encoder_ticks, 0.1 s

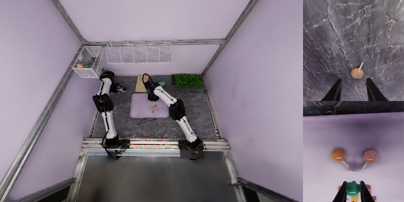R joints 38 148 136 -77 0 38, 398 6 38, 2 3 -100, -2 -100 -4, 23. L joints 9 147 136 -71 -3 106, 513 395 34, 9 6 -99, -99 12 -8, 38. Camera 0 0 850, 44 3 -90, 1 -100 -3
2479,3728,3600,1174,2045,2476,23,2149,3726,3591,1236,2017,3253,38

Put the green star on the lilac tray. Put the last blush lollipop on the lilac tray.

2479,3764,3617,1166,2044,2476,18,2143,3749,3588,1233,2017,3265,38
